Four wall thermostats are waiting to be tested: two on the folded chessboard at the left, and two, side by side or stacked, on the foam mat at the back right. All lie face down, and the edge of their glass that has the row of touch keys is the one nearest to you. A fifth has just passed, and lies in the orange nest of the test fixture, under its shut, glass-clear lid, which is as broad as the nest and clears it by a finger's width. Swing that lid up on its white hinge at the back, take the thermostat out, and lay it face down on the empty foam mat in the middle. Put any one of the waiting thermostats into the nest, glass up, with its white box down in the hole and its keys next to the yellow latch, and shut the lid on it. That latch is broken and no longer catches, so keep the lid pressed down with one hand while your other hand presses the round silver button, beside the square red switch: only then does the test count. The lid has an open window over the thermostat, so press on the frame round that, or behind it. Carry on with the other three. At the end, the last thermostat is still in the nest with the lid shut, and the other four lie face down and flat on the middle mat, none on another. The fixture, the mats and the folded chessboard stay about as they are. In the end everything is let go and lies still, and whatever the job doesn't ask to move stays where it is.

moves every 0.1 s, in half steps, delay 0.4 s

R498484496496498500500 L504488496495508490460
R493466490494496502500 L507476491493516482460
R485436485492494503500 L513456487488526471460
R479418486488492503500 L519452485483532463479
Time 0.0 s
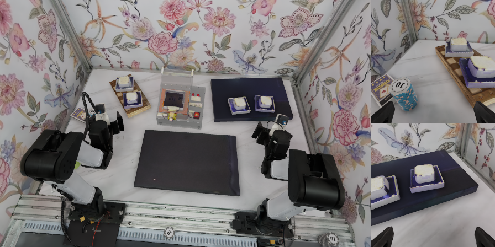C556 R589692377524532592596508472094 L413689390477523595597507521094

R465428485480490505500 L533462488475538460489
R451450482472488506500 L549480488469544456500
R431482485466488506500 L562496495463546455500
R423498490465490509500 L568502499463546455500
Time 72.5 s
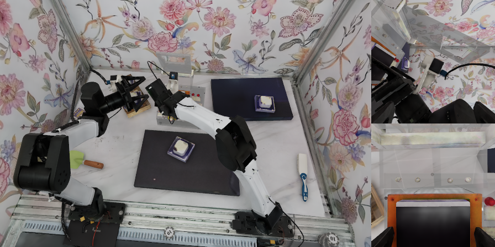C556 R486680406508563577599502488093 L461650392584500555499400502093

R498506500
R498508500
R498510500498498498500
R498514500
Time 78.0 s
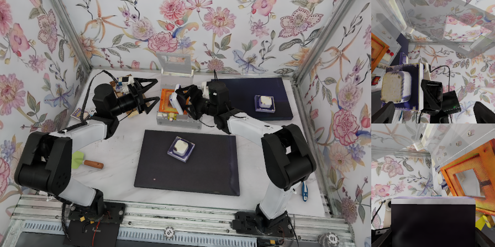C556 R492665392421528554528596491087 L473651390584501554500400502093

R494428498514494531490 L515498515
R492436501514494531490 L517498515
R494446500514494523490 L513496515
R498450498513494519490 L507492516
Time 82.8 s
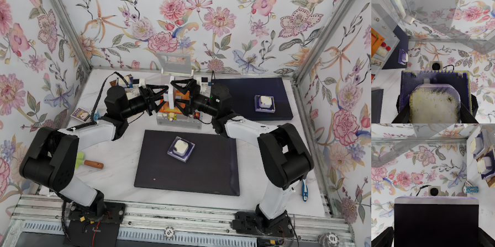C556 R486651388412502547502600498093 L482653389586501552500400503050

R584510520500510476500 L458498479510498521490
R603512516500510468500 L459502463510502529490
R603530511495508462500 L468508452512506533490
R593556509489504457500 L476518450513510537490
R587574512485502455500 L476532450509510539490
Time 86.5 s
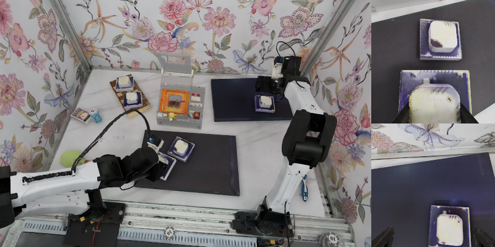C556 R589677421497574568599509495093 L474693334540577550587485453050

R517588483481508491500 L495514512507494510490
R511580485482506495500 L495510512505494508490
R507576483482504499500 L495506512504494506490
R507572481482504501500 L495502512504494504490
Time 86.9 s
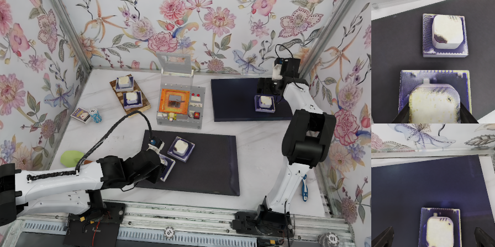C556 R592680421504573568600502492093 L474695334537578550587489452050

R505572480480504501500 L495502512504494504490
R505572480480504501500 L495502512504494504490
R505572480480504503500 L495502512504494504490
R503566480482504503500 L497502510504494504490
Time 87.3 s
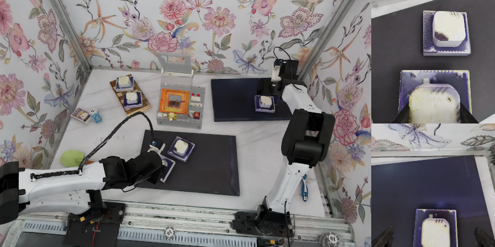C556 R593681421507573568600499492093 L474696334536578551587491452050

R503544484486504503500 L499500508
R503518490492502503500 L500498506
R504500496 L500496504
R502496498 L502496502
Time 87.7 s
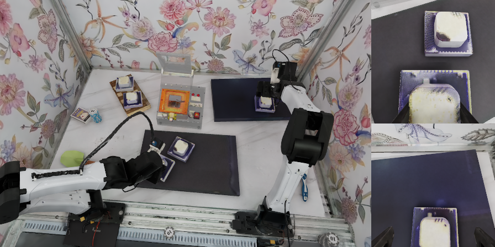C556 R593688420507576564600499491093 L473696335534578552588493453050

R502494500 L502496500
R500494502 L502496500
R500492502 L502496500
R500490504 L502496500
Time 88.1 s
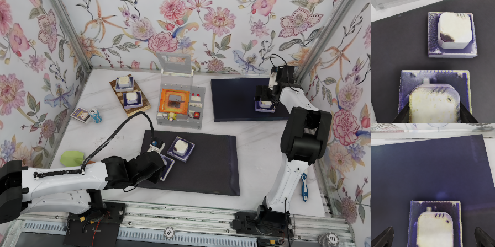C556 R593691419507579561600499491093 L473696335533578553589494454050

R500492504 L502496500
R500492504 L502496500
R500494504 L502496500
R500496502 L502496500
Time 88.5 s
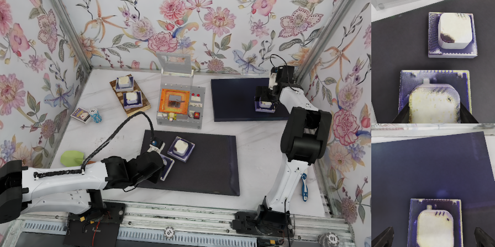C556 R593691418507579561600499491093 L473696335533578553589494455050

hold
hold
hold
hold
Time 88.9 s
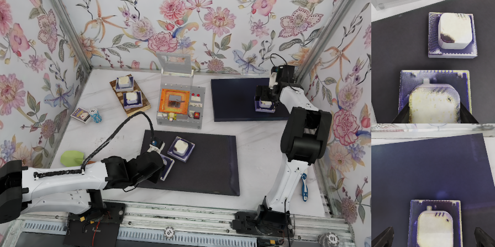C556 R593690419507579561600499490093 L473696336533578554589494455050

hold
R500516498498502500500 L498514498498500506490
R502532498494502498500 L496526496497500510490
R504542496492502499500 L494532496497500512490
R504542496492500501500 L496526496497500510490
R504542496492500501483 L496520498499498508490
R502538496494500498483 L496518500499498508490
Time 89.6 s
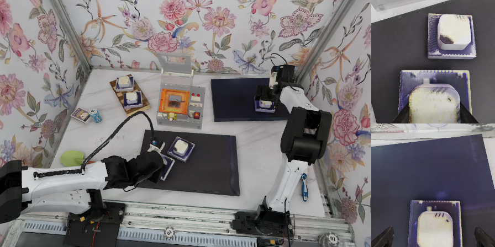C556 R593690419507579561600499490093 L473697335532579553589495455050

R500538498494500498490 L496518502498498506490
R502538498494500500500 L498514502498500506490
R504536496494500500500 L498510502
R504536496494500500500 L500510502500500504490
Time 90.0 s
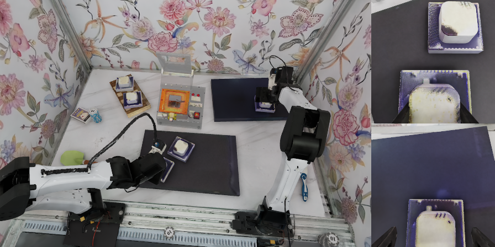C556 R593694419506580559600499490078 L473700335528581551589498455050

R500534498 L500512502500500506490
R500532498 L500510502
R500528498 L500508502
R500526496 L500504502
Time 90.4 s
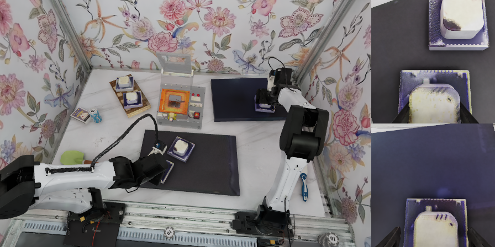C556 R593697418506582558600499490077 L473702335527582551589499455050

R500524496 L500504502
R502524494 L500504502
R502524494 L500504502
R500524494 L498502502
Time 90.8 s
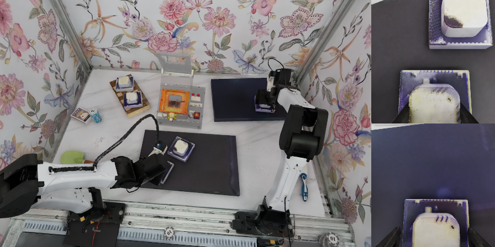C556 R593698419506582557600500490077 L473703335525583550589501455050

R500522494
R500514496
R500504500
hold
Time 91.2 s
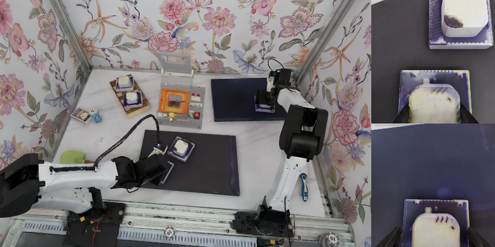C556 R593699419506582557600500490077 L473703335525583551589501455050

hold
R502500500498500498460 L500502500498500500540
R502500500498500498460 L500502500498500500540
R502500500498500498477 L500502498498500500531
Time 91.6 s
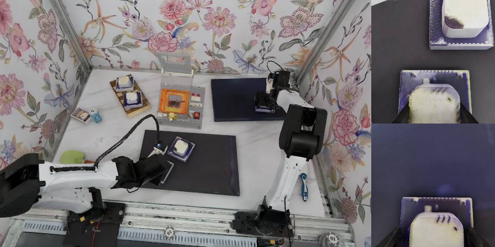C556 R593701418506582556600500490077 L473703335524582551589501455050

R500502498498500500485 L496506496498502502506
R498500498498500500485 L494508494
R498502498498500500485 L494508496
L494508494
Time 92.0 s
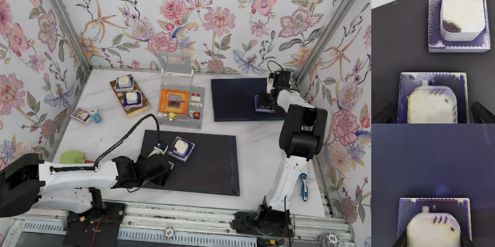C556 R594701418507582556599499489051 L473702335526582552589500455091

L494508494
R500478498502500500490 L494484496501502492500
R500456498508500499490 L496462496507500481500
R485416493509500515490 L496434500500498468500
R469374488510500533490 L496420506489498461500
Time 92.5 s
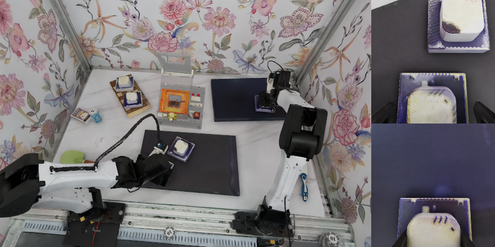C556 R594701418507582556599499489051 L473702335526582552589500455093

R430352479511498547490 L492422523481496457500
R439360488519500539490 L499448516484502469500
R419358484521500543490 L507446520482506467500
R413382484521502543490 L511454519482510469500
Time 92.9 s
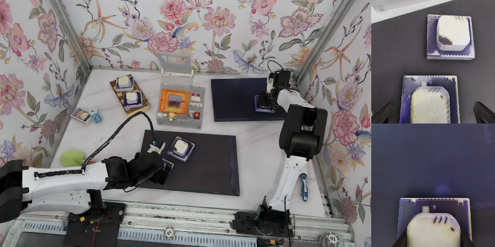C556 R592700417503584553599503489051 L473693336537576554589488457093

R398398479519500545490 L510444533483508463500
R390406478519498547490 L515442535487510461500
R415420484517498537490 L519456519492514469500
R421418488519500535490 L524454524494514468500
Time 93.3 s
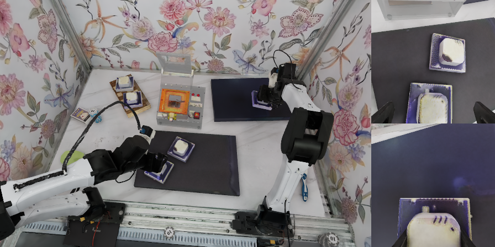C556 R584687414489583555597521487051 L470685342546574550588469464093

R419414488521502537490 L522452532496514466500
R406410483523502540490 L518446549495508460500
R421410494525500534490 L519450535500510468500
R422404498527500534490 L522448532500512466500
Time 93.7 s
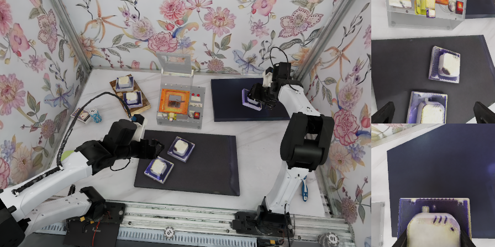C556 R572683410476580555592537487051 L469681347555570545584455469093

R419404496527500538490 L521444539497512464500
R407404487527500542490 L514440553497508460500
R421408492527498534490 L517448539500508466500
R421402494527498536490 L519444535499508464500
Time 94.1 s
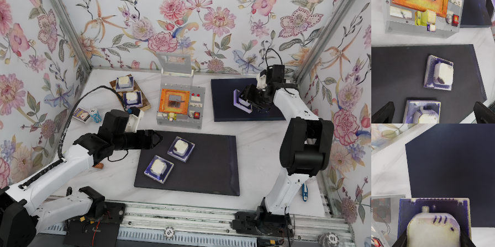C556 R561680406466576556586549485051 L469678354563565542577442473093

R419398496529500538490 L517442539497508462500
R409400487527500542490 L512438553495504458500
R423404490527498536490 L511446541500506466500
R423400492529498538490 L513444537500506466500
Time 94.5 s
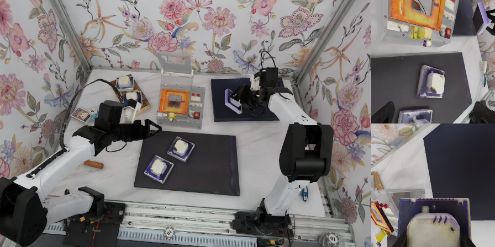C556 R550677402457570557578561484051 L468674361571558540569432477093

R421396492529500540490 L511440539499506462500
R411396484529500544490 L508436554497504458500
R423398488529496538490 L507446540500504466500
R425394489529498540490 L509442539500506466500
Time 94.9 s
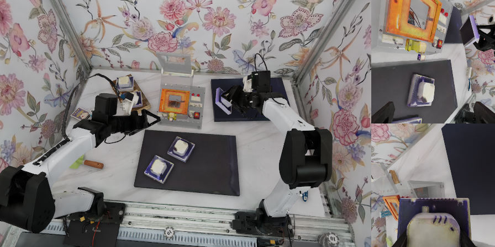C556 R539674399449563559568571483051 L468670368578549539559421482093

R425390489529500542490 L509438541499506464500
R414388482529500546490 L506434554497504460500
R429394485529498538490 L505446540498504468500
R431390489531502540490 L513444537498506468500
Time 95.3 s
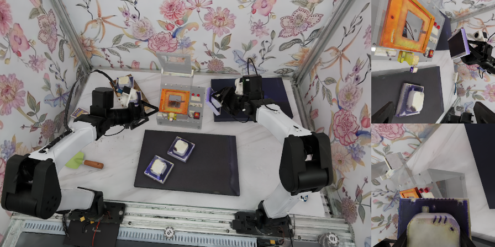C556 R527670396441553560556581483051 L467666375584538539546412488093

R431388491531504542490 L517440541500506466500
R419388488531504546490 L520436553497504462500
R435390489531502540490 L515446539500504470500
R439392494531504540490 L524448528500502470500
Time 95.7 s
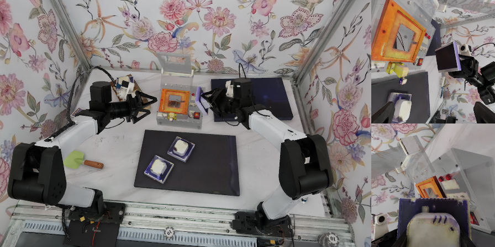C556 R517668393434545560545588484051 L468662381587530539535407493093

R446398502529506540490 L532450520502504470500
R446408502527506540490 L537456517502504472500
R446418500525504536490 L537466513500504474500
R456428499522504532490 L531470510500502478500
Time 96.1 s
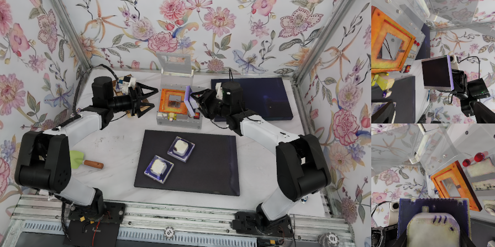C556 R505664390428534561533593486051 L470659388590520539522402499093

R472430502522504528490 L521474509501500482500
R478428502524504528490 L516482505501500486500
R480430501524504528490 L516490503501500488500
R480432499524502528490 L516494501501500490500
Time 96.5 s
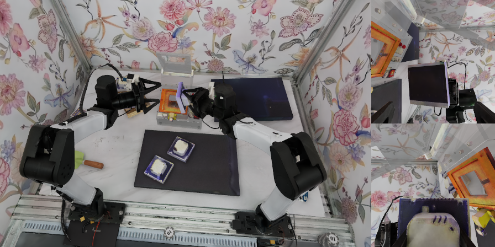C556 R497661390426525563522597488051 L475655391592510539510401501093

R480434497522502528490 L516500499499502490500
R482432497522502528490 L514500499499502492500
R482428497522502528490 L514500499499502492500
R486430495522502524490 L510500497500500494500
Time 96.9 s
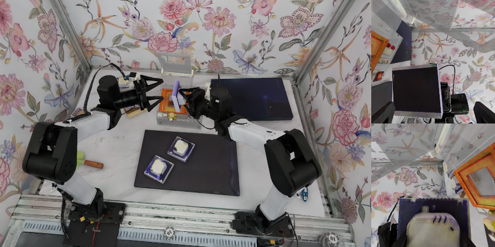C556 R493660391426519564516598489051 L477652392592504539504400501093

R494430494522502520490 L508502495
R498430494521502518490 L504502498
R500432494521502516490
R500434494521500516490 L502500498
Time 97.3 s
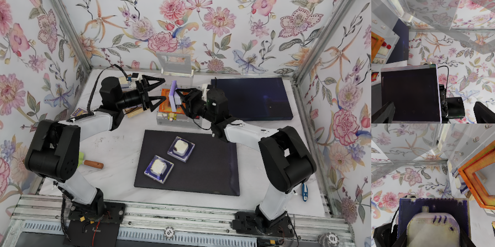C556 R490660391425515565510599489051 L479652392592502539501400503093

R499436492521500514490 L504502496
R499438492521500514490 L504502496
R500444494519500513490 L502504498
R502450494515500511490
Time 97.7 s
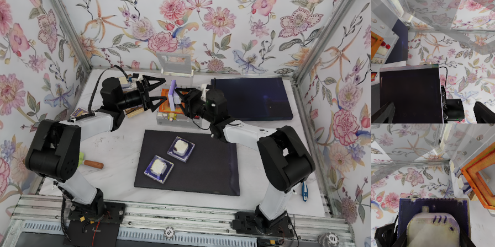C556 R490659392426513566508599490051 L479652392592501540500400503093

R504456496513500507490
R504468496508500505490
R502482498
hold
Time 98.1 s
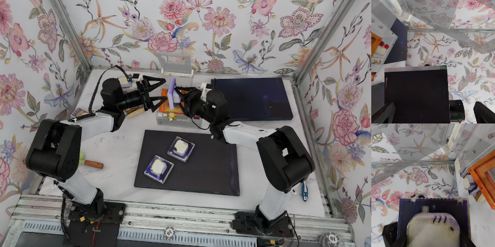C556 R489656391425507566504600494051 L480652392592501540500400502093

R500508502
R500510502
R500510502
R500510502
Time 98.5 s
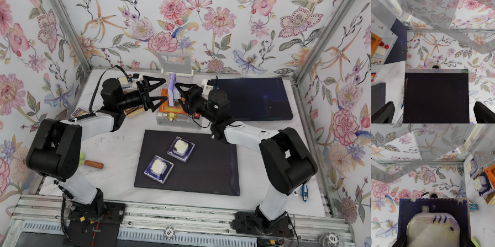C556 R490651391425501566501600499051 L480652392592501540500400502093

R500510502
R500510502
R500508502
R500508502
R500508502
R500508502
R500506502
R500504502
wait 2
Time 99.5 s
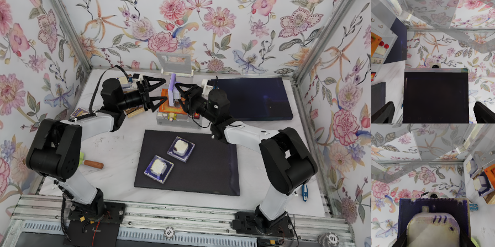C556 R490651391425502566501600499051 L480652391592501539500400502093

hold
hold
R494502496 L506502496500502500500
R489502493500498500490 L510502493
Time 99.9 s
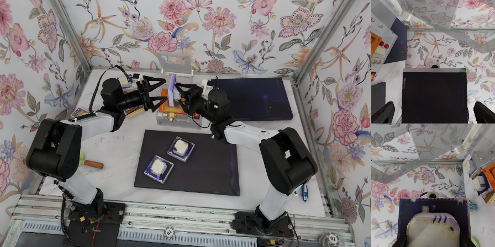C556 R490652391425503566502600498051 L480652391592501539500400502093

R489502493 L510502493
R487502493 L510502493500504500500
R487502491500496500490 L508502495
R489502493 L506500498
R489502493 L506500498
R492502495 L504500498
R492502495
R492502495
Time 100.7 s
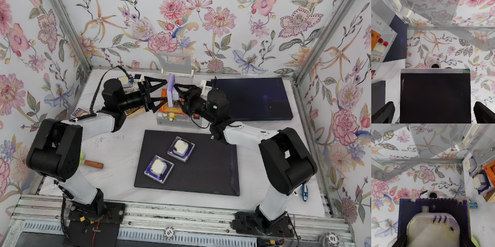C556 R489652390424503565502600498051 L481652390593501538500400502093

R494502496
R494502496
hold
R496502498 L502500498
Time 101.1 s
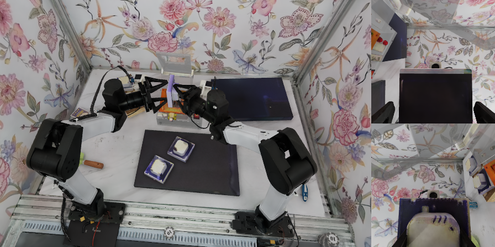C556 R488652389424503565502600498051 L481652390593501537500400502093

R496502498 L504500498
R496500498 L504500498500502500500
R498500498 L504498500
hold
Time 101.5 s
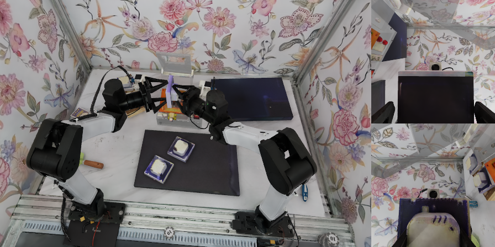C556 R488652389424503564502600498051 L482653390593501537500400502093

L500496500
L500494500
R502500504 L500494500
L500494500
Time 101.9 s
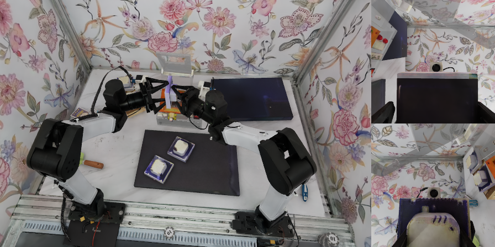C556 R487652388423503564502600498051 L482653390593501537500400503093

L500494500
L500496500
L500496500
L500496500
L500496500
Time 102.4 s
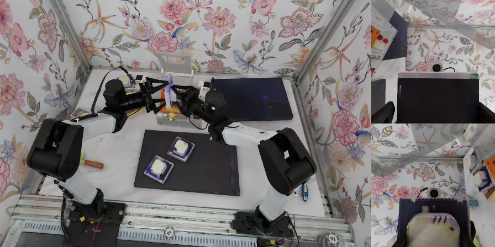C556 R487652388424503564502600498051 L482653390593501537500400503093

L500496502
L500496502
L500496502
L500496502
L500496502
L500496502
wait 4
L500500500500500500476
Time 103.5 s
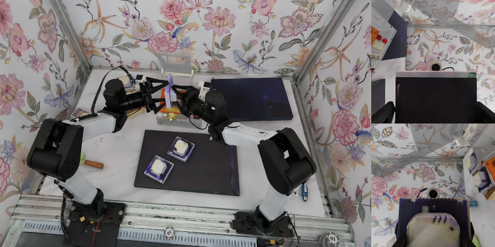C556 R487652389424503565502600498051 L482653390593501536500400502093

L500500500500500500476
L500500500500500500484
L500500500500500500484
L500500500500500500484
R500500500500498500524
